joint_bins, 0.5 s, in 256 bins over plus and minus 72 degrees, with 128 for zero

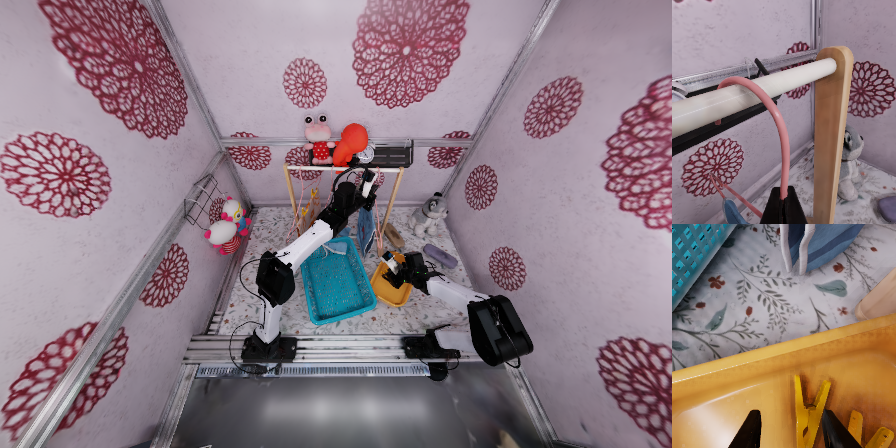R joints 14 77 30 -8 -19 -23, 283 -179 49, 45 44 -78, 69 -73 -1, 39. L joints -38 116 110 5 8 5, 478 -98 388, 70 -72 -2, -72 -69 -10, 4. Camera -112 56 891, 63 0 -77, 0 -100 0

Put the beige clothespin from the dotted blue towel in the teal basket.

128 128 128 128 128 128 109 128 128 128 128 128 128 0
